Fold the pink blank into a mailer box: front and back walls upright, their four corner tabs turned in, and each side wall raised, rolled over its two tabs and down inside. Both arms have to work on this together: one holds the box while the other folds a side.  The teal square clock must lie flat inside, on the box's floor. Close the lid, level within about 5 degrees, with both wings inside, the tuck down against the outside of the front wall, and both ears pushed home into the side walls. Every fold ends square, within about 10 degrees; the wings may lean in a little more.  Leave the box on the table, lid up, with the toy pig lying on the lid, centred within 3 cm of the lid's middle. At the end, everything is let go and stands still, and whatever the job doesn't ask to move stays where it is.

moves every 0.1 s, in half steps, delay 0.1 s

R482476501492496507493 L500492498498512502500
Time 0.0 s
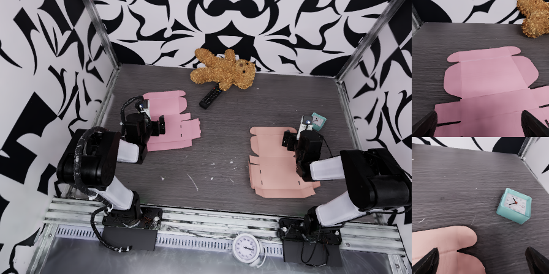C561 R599696367526546585596484479094 L445691382504544590600501495095

R464452505485492513494 L502486496496522504500
R453428510483490519500 L504476494494530504500
R435434513482488521493 L510464495496536506492
R424472500472488522493 L516460497498542506492
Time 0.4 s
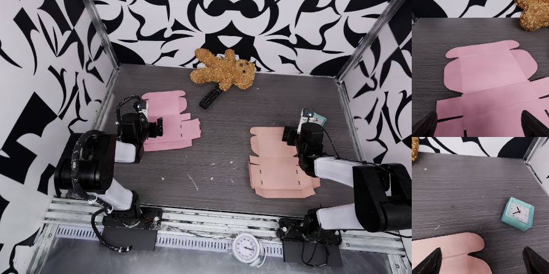C561 R595686369521549585598489483087 L444692381510548587599501489093

R417500488462488523500 L518464495496544506500
R415502488464488523493 L517470489494546506500
R415494494468490523493 L519470487494546506500
R412492499470490522500 L521468484496546506500
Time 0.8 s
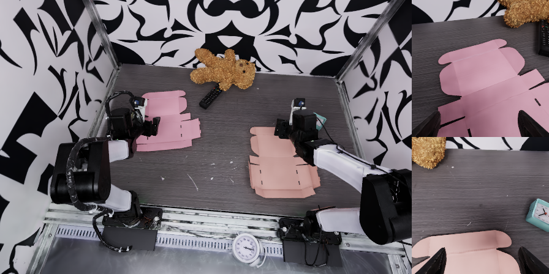C561 R581681370508561579600497492077 L444688380523551583596503472088

R410500499470492522493 L521468482496548504492
R410504499470492522493 L521468480496548504492
R412504499470492522500 L519466481496548504500
R412502501470492524493 L520466476496548504500
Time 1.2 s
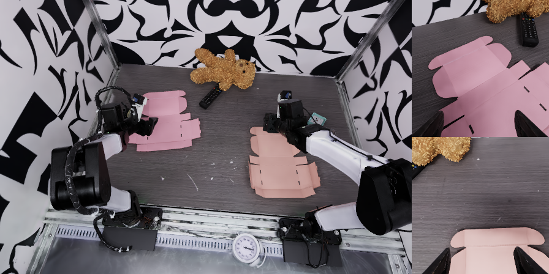C561 R566679372496571570600507499069 L444685379536555576589503455080

R410502501472490524493 L520466474496548504500
R408502501472490524500 L520470470494546504500
R406504499472490522493 L520474468492546503492
R404506499472490522493 L520478466492546501492
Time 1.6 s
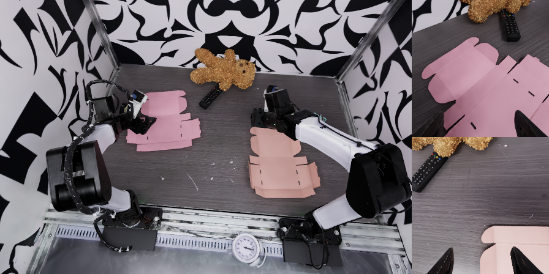C561 R552679374483578560598518503061 L445680377547558567579506439078

R404506499474490522500 L517484465490546499500
R406508499474488522494 L519486462488546499500
R406510501472488522494 L519484460488546499500
R406510501472488522500 L519480458490546497500
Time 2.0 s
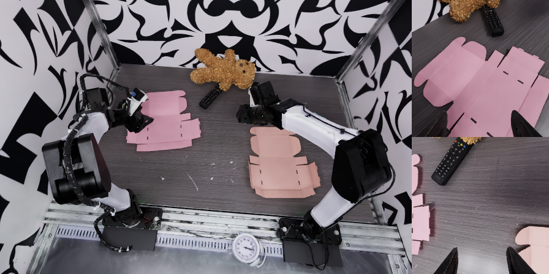C561 R537680375471582550595529507052 L445677376556562555566506425073

R404514499472488522493 L519480456490544497492
R404518497472488522493 L519480454488544495492
R403520495472488522500 L521480454488544495500
R406524497472488524493 L518484452487542493500
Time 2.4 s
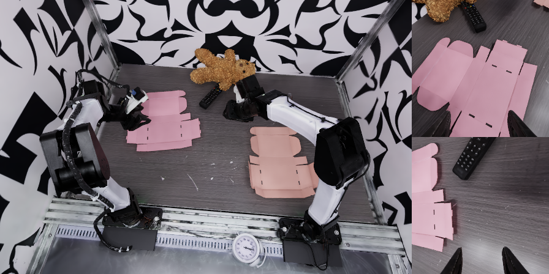C561 R523682378460583538591540508044 L446675373562567541550506414065

R408528497472486524493 L518488450487542493500
R415528494474486522500 L518490452487538493500
R435522493479490516500 L517490461487530491500
R451524488481490513493 L516490467489518491500
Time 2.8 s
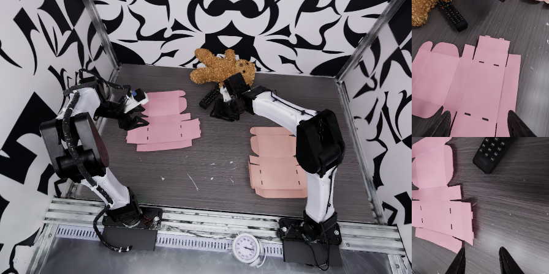C561 R511686379450582527587550508037 L446675370566569528535505406065

R461524489485492513493 L514490473491510491500
R465526493485492513500 L510490477491506491500
R468528496487492511500 L509490483493504490500
R470520500491494511500 L509490485493502490500
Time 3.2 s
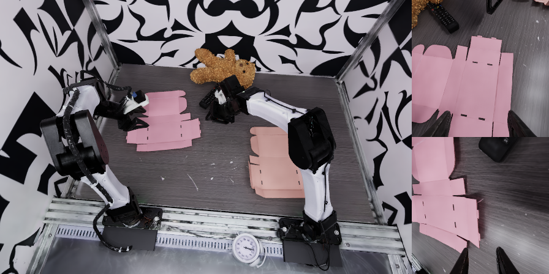C561 R505692378445582518583555506031 L447675368569569522527503404065

R472512502493494511500 L507492489493500492500
R474508502495494510500 L507492491495500492500
R474506504497494510500 L506494496498500494500
R476510504495496510500 L504494500
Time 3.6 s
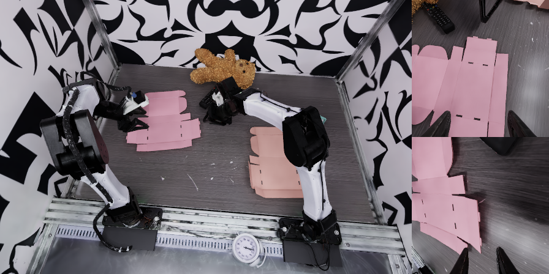C561 R503695378442581514582557506031 L448674366570569520527500404065

R478510502495496508500 L504496502
R480506503497496508500
R484500503498496506500
R486496503500498506500
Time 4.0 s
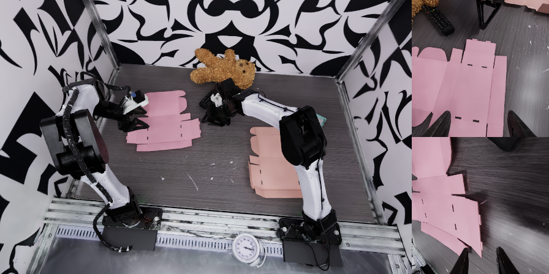C561 R501697378440579512580559505031 L448674366571568519527499404065

R488496503
R488496503
R490498501
R492498499
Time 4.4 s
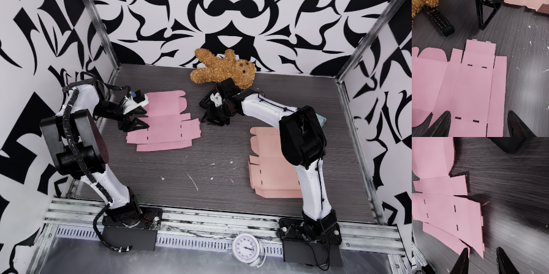C561 R501696378439579512579560506031 L448674366571568519527499404065

R492500501
R494500500
R496500500
hold
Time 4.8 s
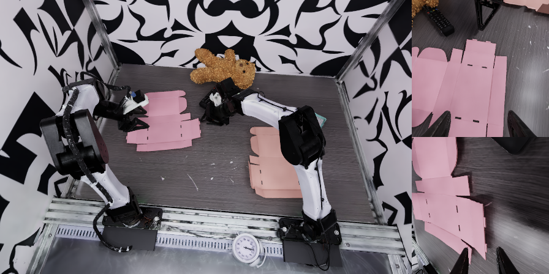C561 R500696379438578511579561506031 L448674366571568519527499404065

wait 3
R492510499500498500500
R482520495500496500500
R478532496
R480538496
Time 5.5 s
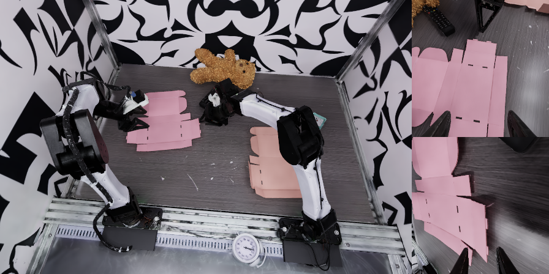C561 R498698378438578511579562507031 L448674366571568520527500404065

R484532497
R484524501
R480514502
R476510500
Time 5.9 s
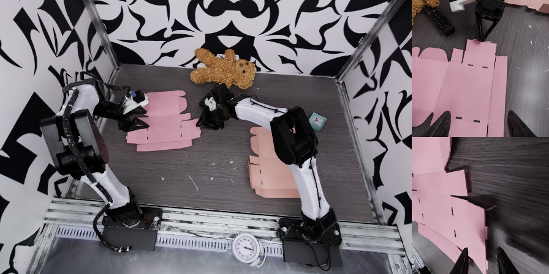C561 R495703377438578509578562507031 L448674366571568520527500404065

R476506502
R484504503
R488504505502502498492
R490504507502504496492
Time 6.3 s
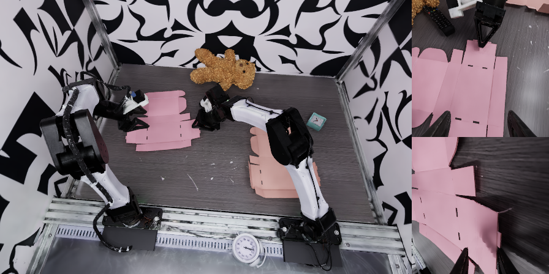C561 R491703376437577508578563508029 L448674366571568520527500404065

R492506507502504496495
R496506502502502496487
R500508500500502496487
R504510504500502496484
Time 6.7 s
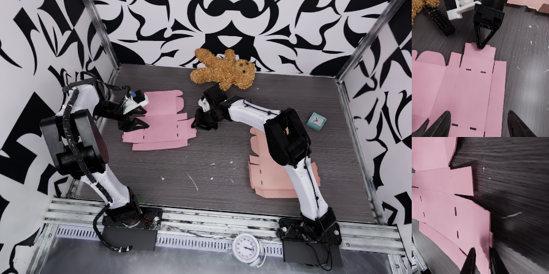C561 R488703376437577509577563508016 L448674366571568520527500404065

R508510505500504496490
R508506503
R510504503
R510504503
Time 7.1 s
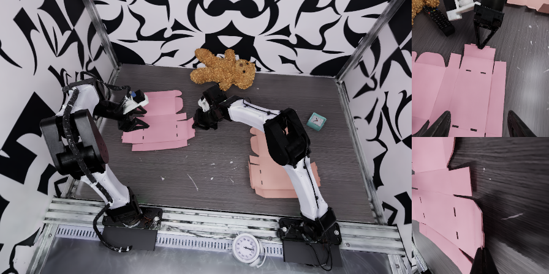C561 R488703377436577509577563508002 L448674366571568520527500404065

R510504503
R510506501
R510504503
R510506503
R510504501
R510504501
R508504499
R508504499
R508504499
R506504500
R506504498
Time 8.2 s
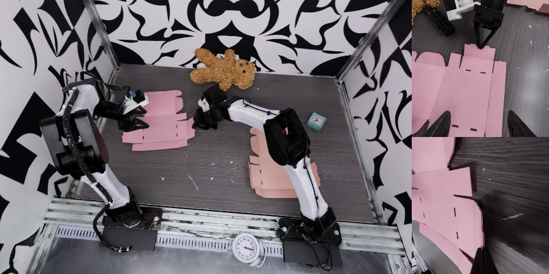C561 R488703377437577509577563508002 L448674366571568520527500404065

R506504498
R504504498
R504502498
R504502498
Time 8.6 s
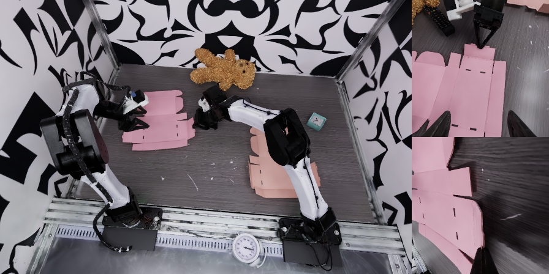C561 R488704377437577509578563508002 L448674366571568520527500404065

R504502498
R504504498
R504502496
R504504498
R504504498
R504504498
R502504496
R515500487504494498499 L504498500491498493500
R528496478506490500499 L508494501485496485500
R546492470516488501499 L512490503478494478500
R550488470526484504499 L517486507476492472500
